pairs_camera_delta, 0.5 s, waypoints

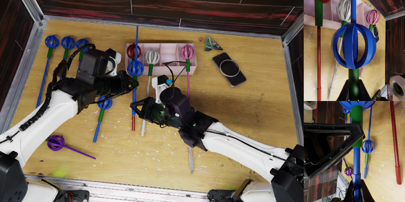R -55 17 736, -79 -20 57, 51 30 81, 11. L -60 -55 761, 65 -8 76, 72 -23 -65, 15. Camera 846, 2 -40 -92

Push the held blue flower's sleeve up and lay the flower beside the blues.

R: position x=-1 y=+45 z=-20 rotation rx=+1.1 ry=-0.8 rz=-0.3 grip=-2 | L: position x=-3 y=-50 z=+11 rotation rx=+0.6 ry=-0.1 rz=-0.5 grip=-1
